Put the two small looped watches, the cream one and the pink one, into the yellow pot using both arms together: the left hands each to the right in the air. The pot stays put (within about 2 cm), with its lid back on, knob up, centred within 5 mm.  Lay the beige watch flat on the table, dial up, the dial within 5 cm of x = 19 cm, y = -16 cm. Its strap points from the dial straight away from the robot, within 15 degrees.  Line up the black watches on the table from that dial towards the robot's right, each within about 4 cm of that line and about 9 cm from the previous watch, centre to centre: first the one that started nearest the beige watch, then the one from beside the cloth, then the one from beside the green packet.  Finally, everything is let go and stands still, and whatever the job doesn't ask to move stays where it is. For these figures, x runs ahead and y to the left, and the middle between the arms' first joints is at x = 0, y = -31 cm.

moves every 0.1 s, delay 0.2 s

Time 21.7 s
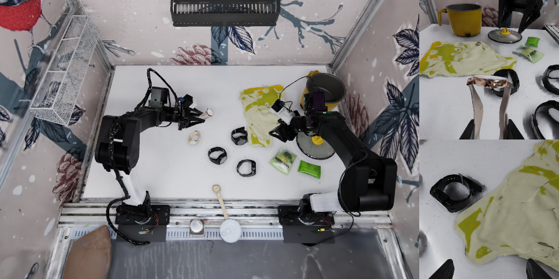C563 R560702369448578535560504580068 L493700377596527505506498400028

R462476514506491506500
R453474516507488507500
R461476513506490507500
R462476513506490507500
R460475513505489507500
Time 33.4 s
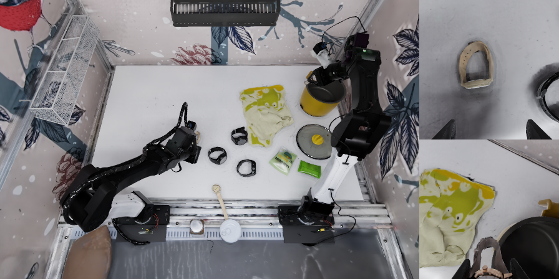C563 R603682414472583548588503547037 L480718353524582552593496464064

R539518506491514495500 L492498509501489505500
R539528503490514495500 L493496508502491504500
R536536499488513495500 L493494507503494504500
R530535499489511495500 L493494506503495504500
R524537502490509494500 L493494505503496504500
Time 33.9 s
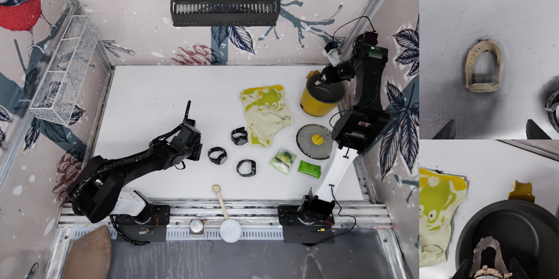C563 R616687417481587545594503534037 L480720354517584551596496474064

R518535502491507494500 L493494506504496504500
R515531503492505494500 L494495505503497504500
R512523503495504494500 L495496503503498503500
R510521504496503495500 L497497502
R509517504498503495500 L499499501
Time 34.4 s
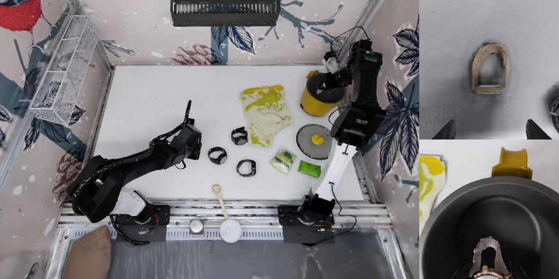C563 R621700417486592535596505527037 L479719355513584553597500477064

R508519503498503496500
R507522502497503496500
R507520502497502496500
R508516503498502496500
R507517503498502496500
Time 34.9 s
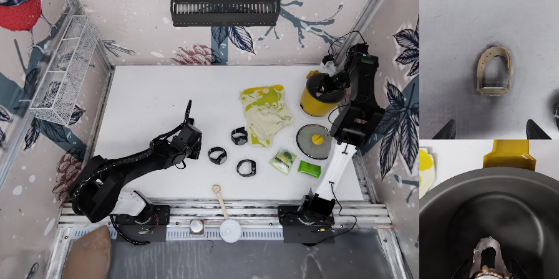C563 R622705418487593534597504525037 L478719356511583554597501478064

R506520501497502496500
R506519500497502497500
R506515501497502497500
R506511502498502497500
R506510501498502497500
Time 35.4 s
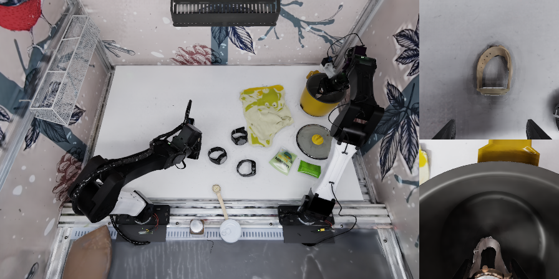C563 R623708418488593533597504525037 L478719356511583554597501478064

R505509501498502497500
R505508501498502496500
R504508501498501497500
R503506500
R501503501
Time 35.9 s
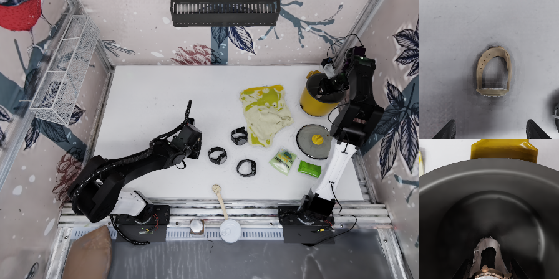C563 R624710418490594533597502524037 L478719356511583555597501478064

hold
hold
hold
hold
hold
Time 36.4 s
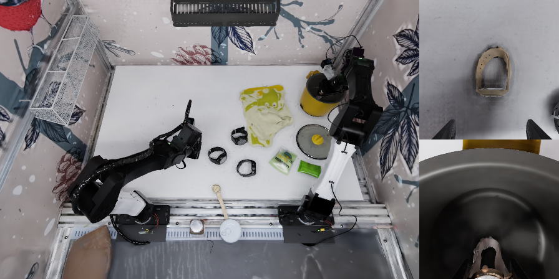C563 R624711418491595531597502523037 L478718356512583555597501478064

hold
hold
hold
R499499500501500500515 L501505503
R499499499501500500515 L502510507
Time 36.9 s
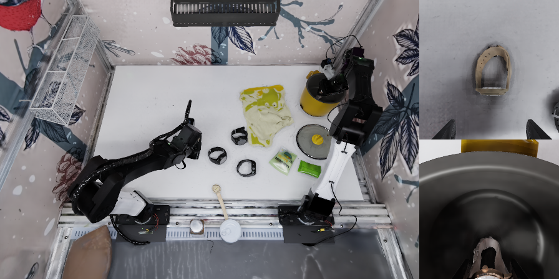C563 R624711418491594532597501523037 L478719356512583554597501477064

R499492498501500500511 L504521513500501501500
R498486496501500501500 L505531519500501502500
R498470494503500501500 L504530519
R497455492505500502500 L502522518502500501500
R497450492507500502500 L502511516
